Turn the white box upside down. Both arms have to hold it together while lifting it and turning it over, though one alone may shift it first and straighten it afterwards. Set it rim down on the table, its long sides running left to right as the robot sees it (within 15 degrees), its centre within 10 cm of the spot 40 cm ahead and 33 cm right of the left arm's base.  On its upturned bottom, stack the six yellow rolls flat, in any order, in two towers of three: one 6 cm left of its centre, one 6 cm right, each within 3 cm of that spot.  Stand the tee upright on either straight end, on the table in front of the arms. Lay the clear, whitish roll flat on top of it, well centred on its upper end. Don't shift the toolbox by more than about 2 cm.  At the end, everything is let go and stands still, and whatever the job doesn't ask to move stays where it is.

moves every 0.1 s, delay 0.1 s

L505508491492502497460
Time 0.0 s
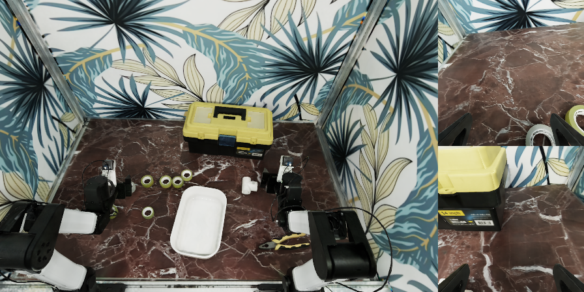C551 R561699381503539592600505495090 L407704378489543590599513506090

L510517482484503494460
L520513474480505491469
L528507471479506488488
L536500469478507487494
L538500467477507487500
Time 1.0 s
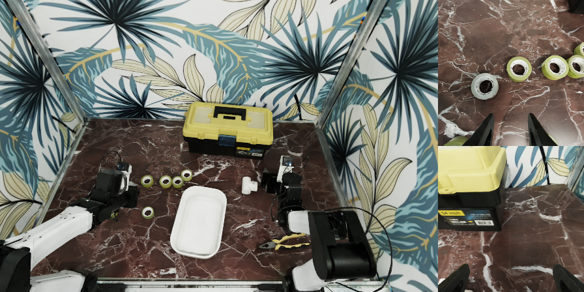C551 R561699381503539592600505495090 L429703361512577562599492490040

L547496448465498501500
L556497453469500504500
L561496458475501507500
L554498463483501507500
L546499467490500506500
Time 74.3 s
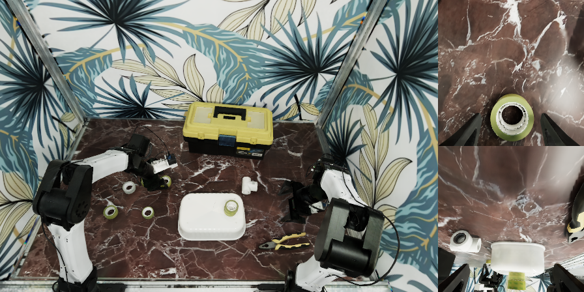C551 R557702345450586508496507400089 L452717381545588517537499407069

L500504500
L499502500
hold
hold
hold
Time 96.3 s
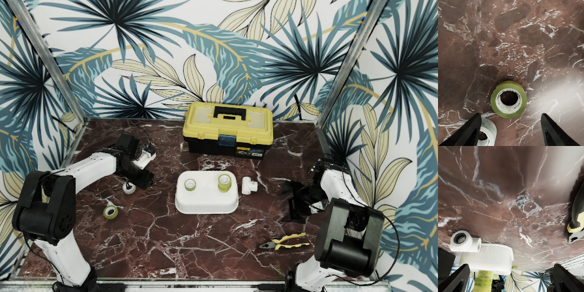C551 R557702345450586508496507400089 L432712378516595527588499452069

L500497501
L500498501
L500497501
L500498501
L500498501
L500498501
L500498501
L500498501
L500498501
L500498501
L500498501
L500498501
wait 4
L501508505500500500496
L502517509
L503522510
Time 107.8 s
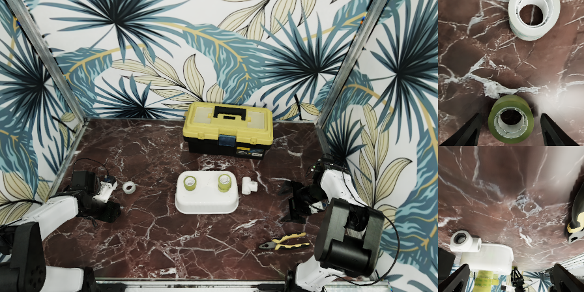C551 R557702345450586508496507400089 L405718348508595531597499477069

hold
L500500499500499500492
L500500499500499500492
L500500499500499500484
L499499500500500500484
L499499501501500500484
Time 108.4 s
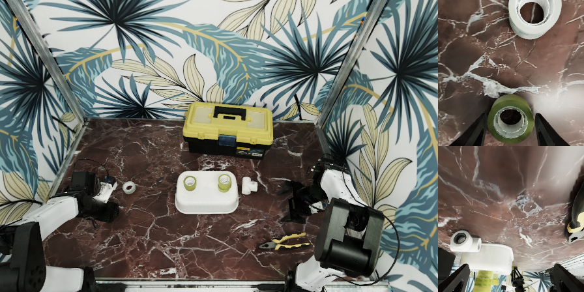C551 R557702345450586508496507400089 L406718348508595531598499478056

L500499501501500500484
L500499501501500500484
L500499500500500500484
L500499500500500500492
L500499500500500500492
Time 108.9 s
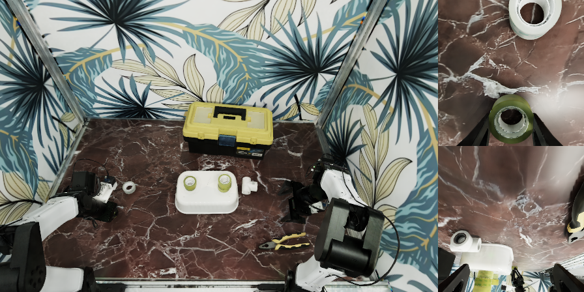C551 R557702345450586508496507400089 L406718348508595531598499478047

L500499497499500500492
L500499495498500500490
L501492492497500500490
L501485490496500500490
L508476493496503500490
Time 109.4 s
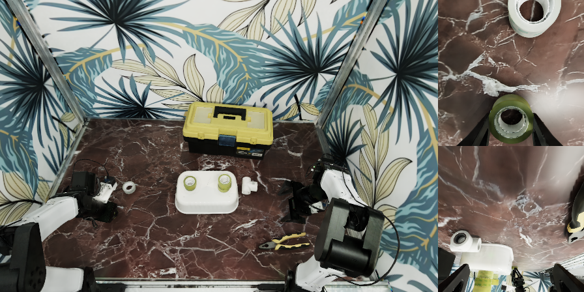C551 R557702345450586508496507400089 L406718347508595531598499478047

L515469500497505500490
L535461508498513500490
L551458511498518500490
L565456513498524500490
L569459514497527500490
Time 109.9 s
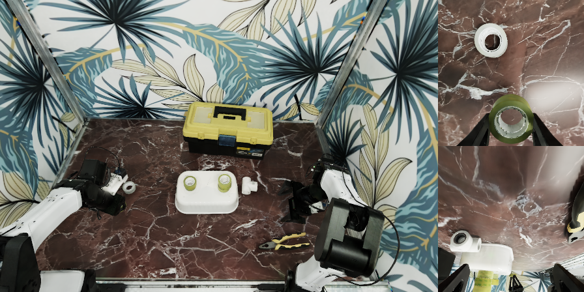C551 R557702345450586508496507400089 L416707349512595529594499465047

L570465513495528501490
L570468512495528502490
L572469512496527502490
L573470513496526502490
L572476516498521501490
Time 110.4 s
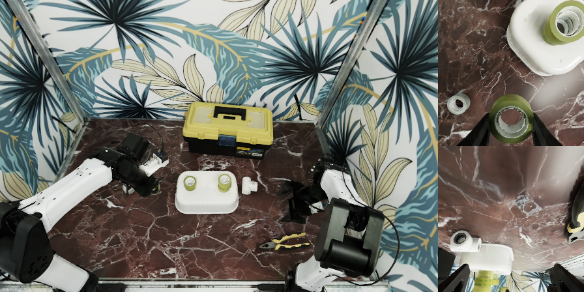C551 R557702345450586508496507400089 L450689360523595523572500430047

L570482517498517500490
L559495514499511500490
L549505512499507500490
L528518504498503501490
L513525500497501501490
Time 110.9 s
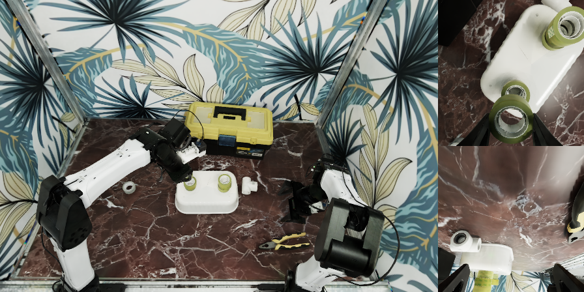C551 R557702345450586508496507400089 L477685368528594519556500417047

L504523500
L502521501
L503513503
L504507504
L503505504
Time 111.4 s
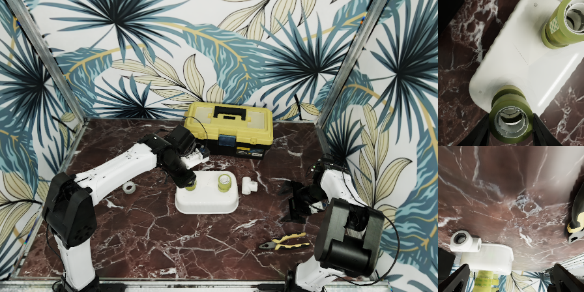C551 R557702345450586508496507400089 L478691367527595517556499417047

L502505503
L502506502
L502506501
L502505501
L501504501
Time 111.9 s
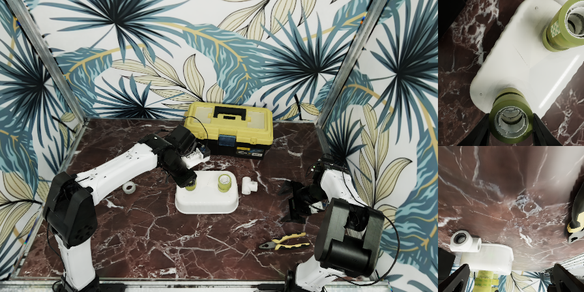C551 R557702345450586508496507400089 L479691368527594518556500417047

hold
hold
hold
hold
L497485496499499501524
L494472493497499502524
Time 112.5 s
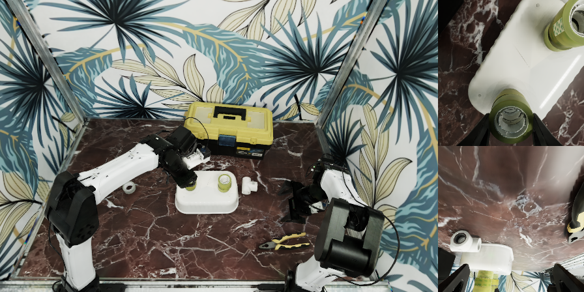C551 R557702345450586508496507400089 L479692368527595517556499417050

L487464499499495501516
L481464504501491499500
L458484505502484499500
L437494508504477498500
L422505508505473498500
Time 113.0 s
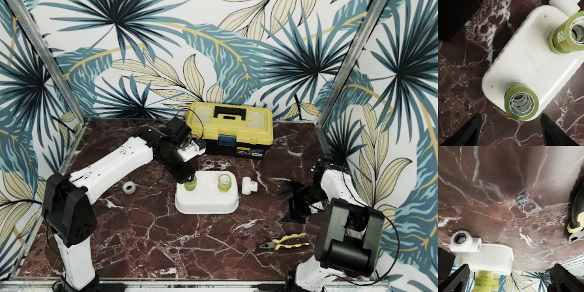C551 R557702345450586508496507400089 L476685370527595519562498421069

L422511511507472498500
L426519513507474498500
L428526512507476499500
L431529508506480499500
L435529505504483500500
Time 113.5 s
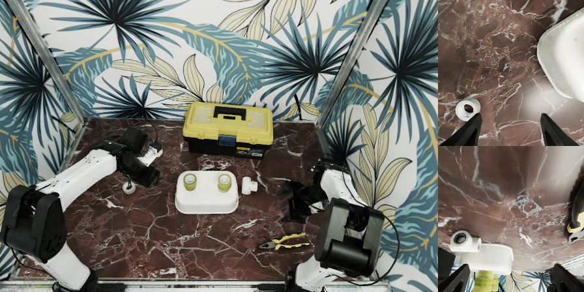C551 R557702345450586508496507400089 L439698370516595526588498452069

L446524503504488500500
L456521503504494500500
L472516503504499500500
L483513504504503500500
L494507504503504500500
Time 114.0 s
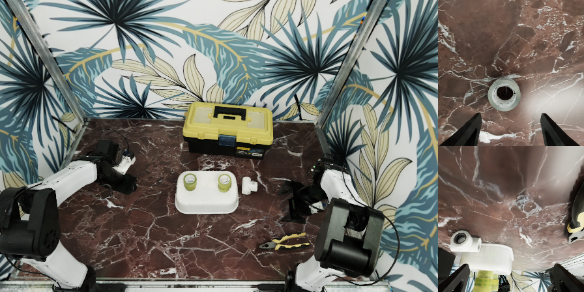C551 R557702345450586508496507400089 L417709370510595528595499469069

L499505502502504500500
L500503500501503500500
L500502498
L500502497
L500502496
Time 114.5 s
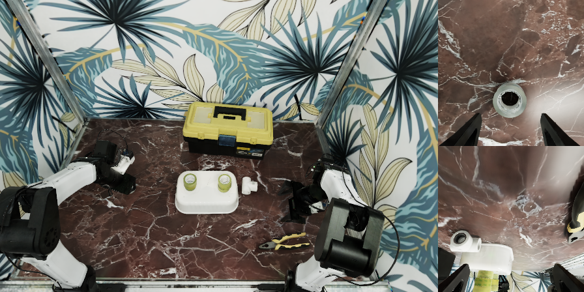C551 R557702345450586508496507400089 L416710371511594531595500468069

L500502496
hold
hold
L500498501
L500498501
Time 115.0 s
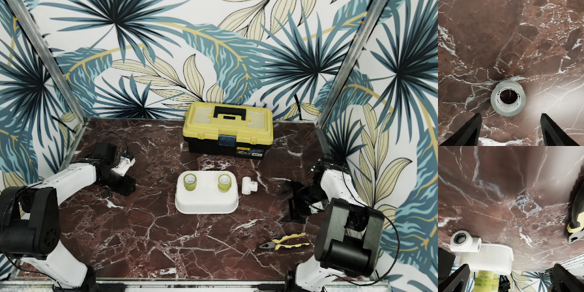C551 R557702345450586508496507400089 L416712370511595530594499466069

L500498501
L500498501
L500498501
L500498501
L500498501
L500498501
L500498501
L500498501
L500498501
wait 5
R498495502510484499495
R495490504519467498495
R491486511529451497500
R488483518535442496500
R484486521537438496500
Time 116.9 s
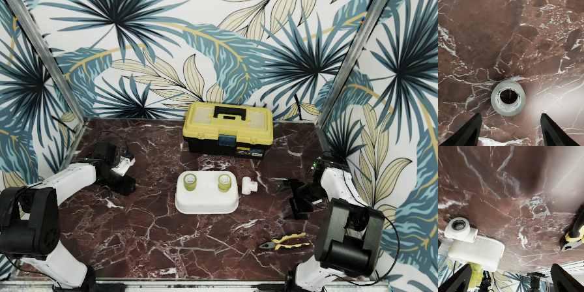C551 R557700346450586509517519403085 L416711370511595530594500466069

R483490520537437496500
R484492520537437497500
R484492520537437497500
R484493522538437498500
R483494521539437498500
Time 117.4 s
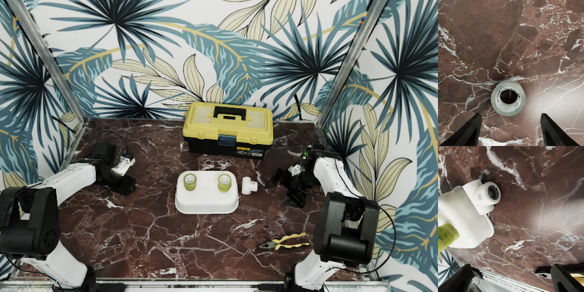C551 R553697354449586508579550464085 L416711370511595530594500466069

R482495522539436498500
R482496523540436499500
R482497525540437499500
R482499525541437499500
R480501526541438500500
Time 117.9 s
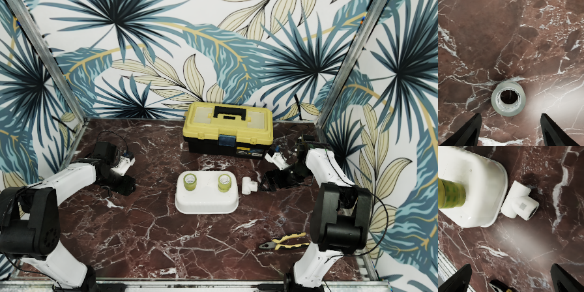C551 R549697361448585505576544547085 L416711370511595530594500466069

R479503528542438500500
R479508528537445501500
R480512528533452501500
R481520523524465502500
R482527519516475503500
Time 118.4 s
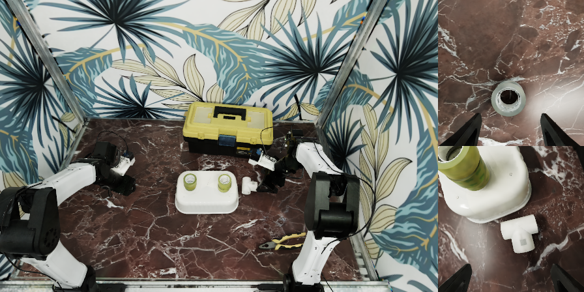C551 R543701371447585505527512595085 L416711370511595530594500466069

R486527514510484503500
R489526510507490503500
R491516506505494503500
R492509502503496503500
R492504501502497503500
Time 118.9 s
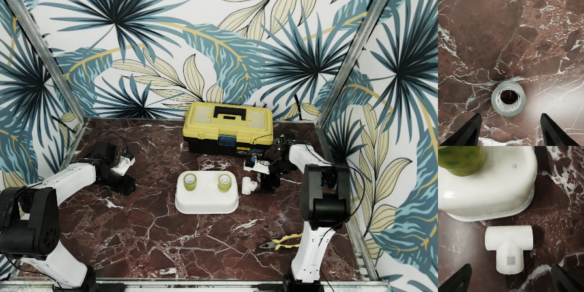C551 R541710375447585504512502599085 L416711370511595530594500466069

R493504499501498503500
R493504498500498503500
R493504497499498504500
R493502498499498503500
R495502499
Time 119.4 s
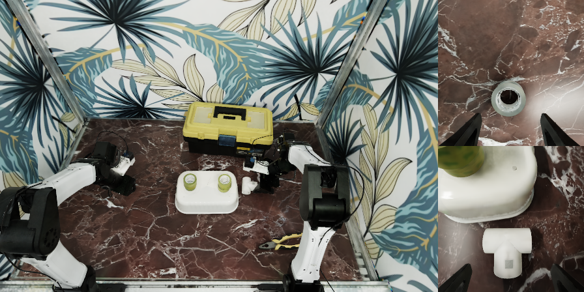C551 R540711376446584505510500599085 L416711370511595530594500466069

R497501499
hold
hold
hold
hold
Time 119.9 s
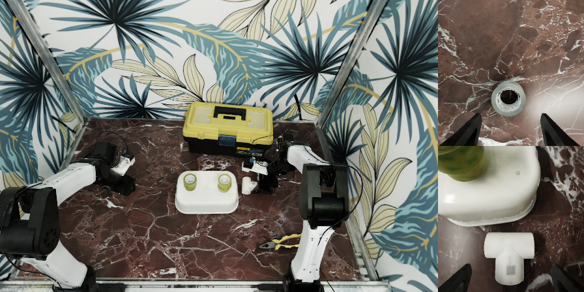C551 R539711376444583504509501600085 L416711370511595530594500466069

R496507501501501500495
R490513501502501500495
R486519499501501500495
R485521499499501500500
R488518503
R491516505
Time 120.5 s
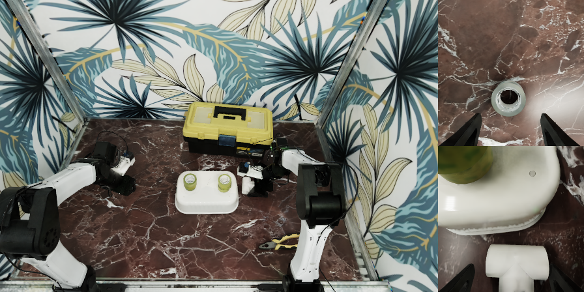C551 R535716374444583503507501600079 L416711370511595530594500466069

R495509504
R498504504
R500501503
R501501502
hold
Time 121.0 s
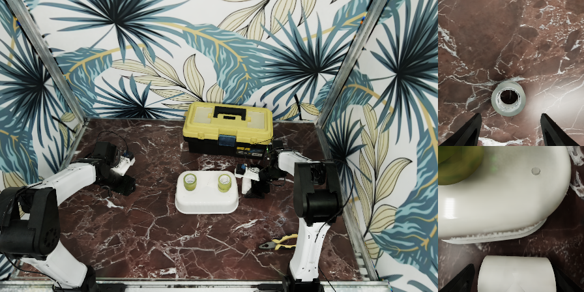C551 R533720375444583503508501600079 L416711370511595530594500466069

hold
hold
hold
hold
hold
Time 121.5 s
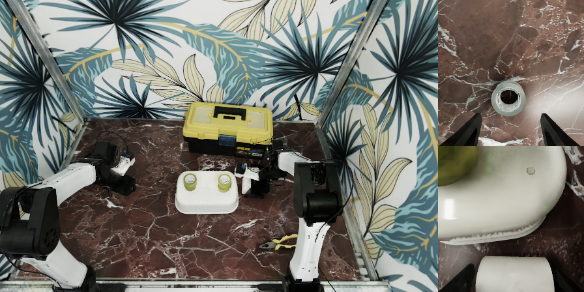C551 R533720375444583504509502600079 L416711370511595530594500466069

hold
R501500500500500499492
R500500500501500499492
R500500500501500499484
R501500500500500499484
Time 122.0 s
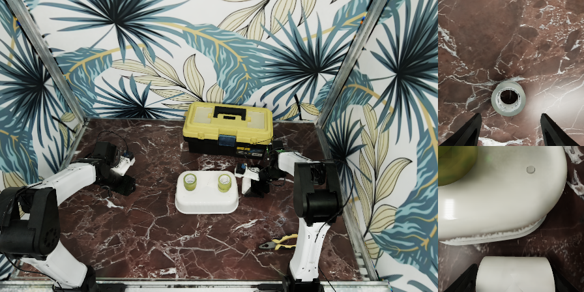C551 R533720375444583504510502600071 L416711370511595530594500466069

R500498501501499500484
R500498501501500500484
R500498502501500500492
R500498501501499500492
R500498499500499500492
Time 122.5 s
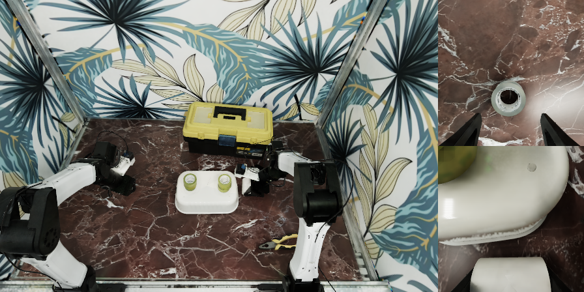C551 R533720375444583504510502600062 L416711370511595530594500466069

R500497498499499500490
R501489500498502499490
R502481501498504498490
R507476509499516496490
R512472517502527494490
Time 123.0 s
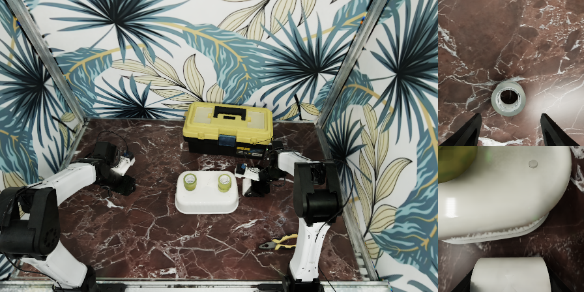C551 R533720374445583503511504599062 L416711370511595530594500466069

R520471519505545495490
R526476517506558496490
R528483511507563501490
R528485513510563504490
R523491508510551506490
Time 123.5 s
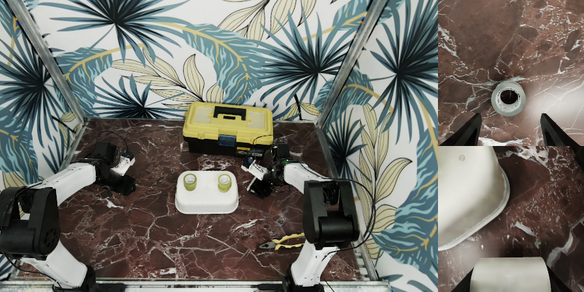C551 R541714372462588529562502578061 L416711370511595530594500466069

R520495504510540506490
R516501505509525505490
R514506505508515503490
R510504511508508502490
R506502514508505501490
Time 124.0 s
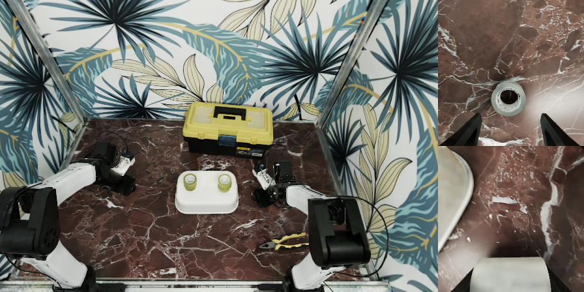C551 R546719366473587542587503550061 L416711370511595530594500466069

R505498515508503501490
R504498513506503501490
R504497511505502501490
R504496510505502501490
R504496509504502500490
